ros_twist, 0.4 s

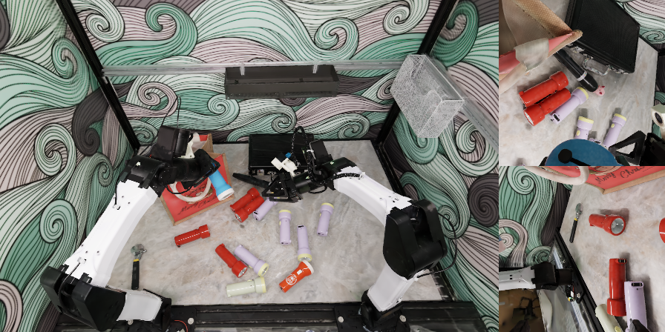R 297 -22 213, -10 91 -41, 33 -36 -87, 62. L 330 145 305, 58 -43 -69, 17 -76 63, 38. Camera -161 25 879, 66 2 -75, -1 -100 -3

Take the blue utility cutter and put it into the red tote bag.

right_twist: {linear: {x: 0.002, y: -0.033, z: -0.057}, angular: {x: -0.64, y: 0.13, z: -0.19}}
right_gripper: {position: 0.063}
left_twist: {linear: {x: 0.049, y: 0.052, z: 0.027}, angular: {x: 0.58, y: 0.21, z: 0.30}}
left_gripper: {position: 0.018}
